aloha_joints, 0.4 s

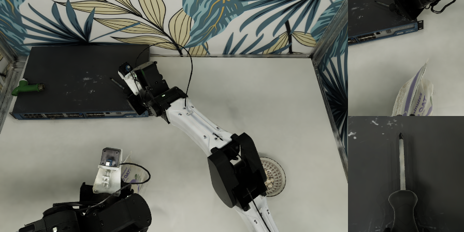R joints 34 144 125 -23 -8 -9, 532 86 72, 51 52 -69, 72 -70 1, 28. L joints -67 73 64 -54 -47 -45, 226 93 215, 78 0 -62, -11 -98 -14, 8. Camera 54 -41 818, 47 0 -88, -1 -100 0
[-1.165, 1.277, 1.110, -0.936, -0.813, -0.788, 0.09, 0.592, 2.517, 2.174, -0.409, -0.131, -0.154, 0.30]

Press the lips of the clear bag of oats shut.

[-1.168, 1.279, 1.096, -0.936, -0.783, -0.793, 0.39, 0.604, 2.594, 2.157, -0.224, -0.059, -0.060, 0.00]
